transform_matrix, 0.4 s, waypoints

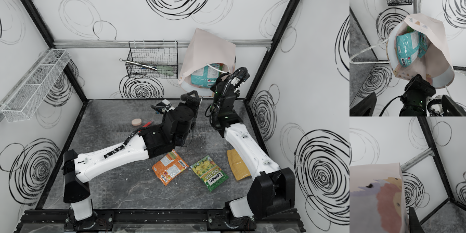R 453 -293 423, 91 -40 6, -33 -82 -47, 5. L 326 -132 408, 93 -35 -12, 11 -5 99, 88. Camera -128 -61 879, 64 0 -77, -1 -100 0
right matrix: -0.237 -0.329 0.914 0.453 -0.410 -0.820 -0.401 -0.293 0.881 -0.469 0.059 0.423; gripper: 0.005
left matrix: 0.355 0.106 0.929 0.326 0.935 -0.048 -0.352 -0.132 0.007 0.993 -0.116 0.408; gripper: 0.088

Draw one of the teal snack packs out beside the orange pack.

right matrix: -0.224 -0.332 0.916 0.454 -0.408 -0.822 -0.397 -0.293 0.885 -0.463 0.049 0.420; gripper: 0.001
left matrix: 0.355 0.107 0.929 0.326 0.935 -0.051 -0.352 -0.132 0.010 0.993 -0.119 0.407
